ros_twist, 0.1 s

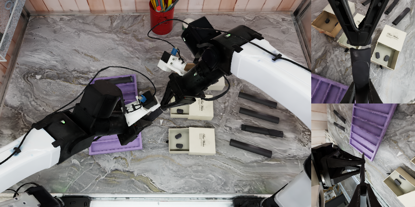R 258 -11 166, -27 65 -71, 29 -65 -70, 10. L 231 43 116, 29 -67 -69, -91 -42 2, 20. Camera 29 8 693, 40 1 -92, 0 -100 -1

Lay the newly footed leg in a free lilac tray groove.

right_twist: {linear: {x: -0.008, y: 0.019, z: -0.024}, angular: {x: 0.00, y: 0.00, z: 0.00}}
right_gripper: {position: 0.000}
left_twist: {linear: {x: 0.000, y: 0.000, z: 0.000}, angular: {x: 0.00, y: 0.00, z: 0.00}}
left_gripper: {position: 0.000}
